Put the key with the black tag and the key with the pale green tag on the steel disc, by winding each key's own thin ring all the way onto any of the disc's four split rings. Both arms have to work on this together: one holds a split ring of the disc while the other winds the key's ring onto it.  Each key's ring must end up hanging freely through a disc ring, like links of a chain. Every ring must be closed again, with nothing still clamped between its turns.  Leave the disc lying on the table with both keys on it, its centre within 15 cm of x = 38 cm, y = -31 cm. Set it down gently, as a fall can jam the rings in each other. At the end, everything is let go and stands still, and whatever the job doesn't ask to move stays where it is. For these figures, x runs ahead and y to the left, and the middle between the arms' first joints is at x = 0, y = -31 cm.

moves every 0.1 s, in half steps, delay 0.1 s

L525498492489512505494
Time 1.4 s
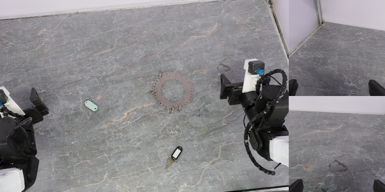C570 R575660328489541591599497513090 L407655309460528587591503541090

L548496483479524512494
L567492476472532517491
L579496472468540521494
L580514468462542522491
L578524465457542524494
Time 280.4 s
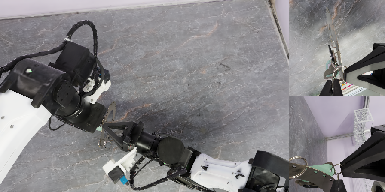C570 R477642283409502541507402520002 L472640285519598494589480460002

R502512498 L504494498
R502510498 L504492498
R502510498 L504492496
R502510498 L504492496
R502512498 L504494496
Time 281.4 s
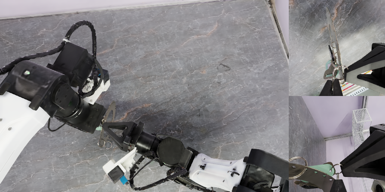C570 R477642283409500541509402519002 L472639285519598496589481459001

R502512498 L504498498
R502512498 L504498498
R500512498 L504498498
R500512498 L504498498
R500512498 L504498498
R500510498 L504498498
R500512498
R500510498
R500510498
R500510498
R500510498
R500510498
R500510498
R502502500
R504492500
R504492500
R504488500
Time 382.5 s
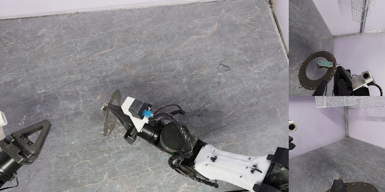C570 R481636295413501549549510587002 L445631283561513578524403497013

R508522587507520487499 L518512482492514495500
R507520589507520489499 L513510487494510495500
R507518589507520489499 L511508491494508495500
R517536552505516490499 L507506495496504498500
R527554515503510492499 L504506496
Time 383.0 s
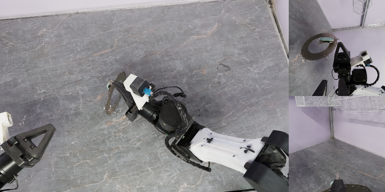C570 R483636311420501559559504580002 L447632281566513574522402498013

R538564484495506487499 L502504498
R545564470492502483499
R549550467490502483499
R550534465490502483499
R548544462482502474499
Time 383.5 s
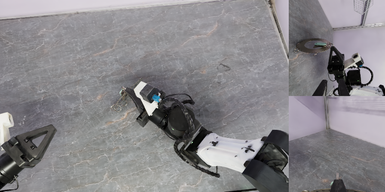C570 R492645307422510561562502579002 L448633280567514573522402498013

R548556464477502468499
R548568464474502461499
R550580465470502457499
R550594465464500452499
R552604465463502448499
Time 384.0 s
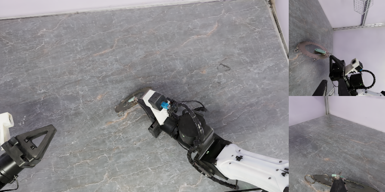C570 R500649301424527559562502578002 L448633280567514573522402498013

R550612463459500446499
R548608462461500448499
R539584474470500459499
R528560483477500468499
R517542490484500476499
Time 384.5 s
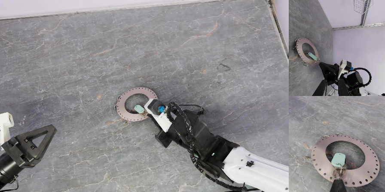C570 R507664294435557550562503578002 L448633280567514573522402498013

R513534493486500479499
R513536493486500479499
R510530497490500483499
R510534497490500483499
R511538495490500483499
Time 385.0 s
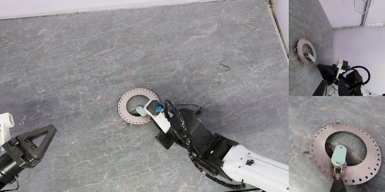C570 R509668293439565546562503578002 L448633280567514573522402499013

R510538497490500483499
R510538497492500483499
R510538497491500485499
R510538497493500485499
R508534499493500487499
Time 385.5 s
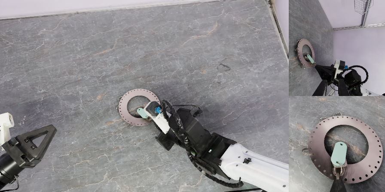C570 R510671292442569544562503578002 L447633280566514573522402499013

R508530499495500487499
R506524499495500489499
R506522501495500489499
R506522501495500489499
R506522501495500489499
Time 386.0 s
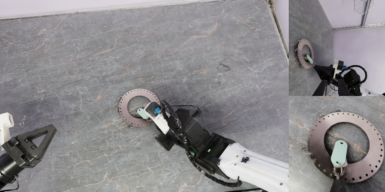C570 R510673292443570543562502578002 L447633280566514573522402499013

R506518501497502492499
R506512501
R504506500
hold
hold
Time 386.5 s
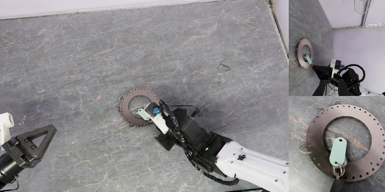C570 R511675292446573542563501578002 L447633280566514573522402499013

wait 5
R498500500
R498502500
R500502500500500502514
R500500502500500502508
R498498502500500502506
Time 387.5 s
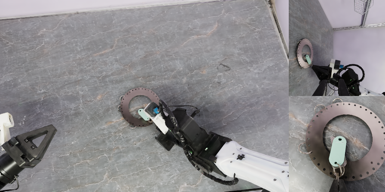C570 R511676292447574542563501578007 L447633280566514573522402499013

hold
hold
hold
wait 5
R504496496500500500507
R509490493500500500507
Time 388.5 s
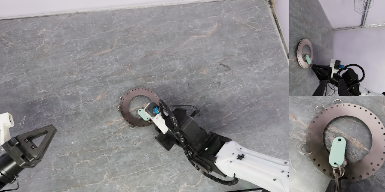C570 R511675292447573543563501578010 L447633280566514573522402499013

R517470486500500500508
R526452478
R533438473500500500505
R539442468
R544456464495500491505
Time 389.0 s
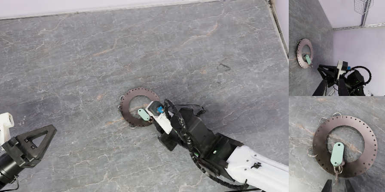C570 R512666291444570545563501577018 L447633280566514573522402499013

R546462462493500489500
R537480469493498489500
R524492480493498491500
R515504485495498493500
R513506489497498494500
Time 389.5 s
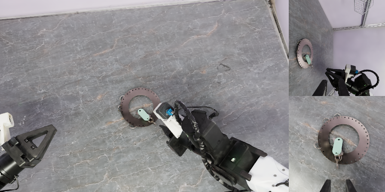C570 R517659287445571544563501577020 L447633280566514573522402499013

R509502493
R509500493
R507498495
R504496496
R500496498
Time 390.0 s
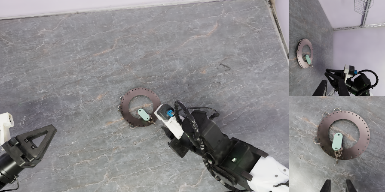C570 R519660286447573543563501578020 L447633280566514573522402499013

hold
hold
hold
hold
hold
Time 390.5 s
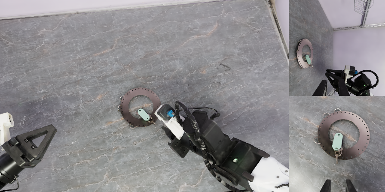C570 R519660286447573543563501578020 L447633280566514573522402499013

hold
hold
hold
hold
hold
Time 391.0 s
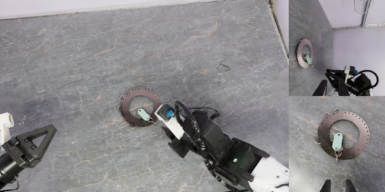C570 R519660286447573543563501578020 L447633280566514573522402499013

hold
hold
hold
